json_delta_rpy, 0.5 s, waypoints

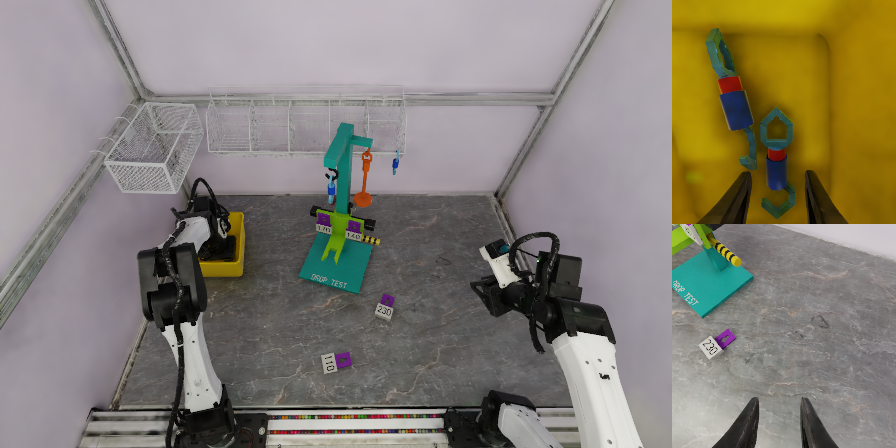R 259 -286 216, 66 29 -69, 40 -92 0, 30. L 463 388 31, 26 0 -97, 2 -100 0, 41. Camera -102 56 877, 63 -1 -77, -1 -100 1

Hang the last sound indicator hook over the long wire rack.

{"right": {"position": {"x": 0.0, "y": 0.0, "z": 0.1}}, "left": {"position": {"x": -4.1, "y": -0.6, "z": 24.0}, "rotation": {"roll": 0.1, "pitch": 0.5, "yaw": 0.1}, "grip": 0.45}}
